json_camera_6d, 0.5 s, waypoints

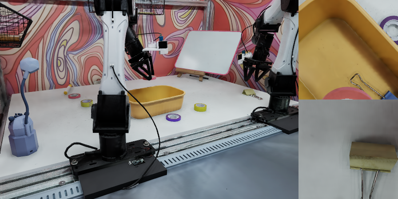R 463 -93 1009, -15 91 38, 94 1 35, 58. L 3 -91 840, 49 85 20, -15 31 -94, 51. Camera 320, 0 -95 -32
{"right": {"position": [0.463, -0.093, 1.009], "rotation": [-0.316, -0.405, 0.858, 0.937, 0.008, 0.349], "gripper": 0.058}, "left": {"position": [0.003, -0.091, 0.840], "rotation": [0.858, -0.430, -0.283, -0.153, 0.313, -0.937], "gripper": 0.051}}

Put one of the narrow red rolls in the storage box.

{"right": {"position": [0.463, -0.093, 1.009], "rotation": [-0.317, -0.405, 0.858, 0.937, 0.007, 0.350], "gripper": 0.056}, "left": {"position": [0.023, -0.064, 0.858], "rotation": [0.883, -0.405, -0.237, -0.115, 0.304, -0.946], "gripper": 0.045}}
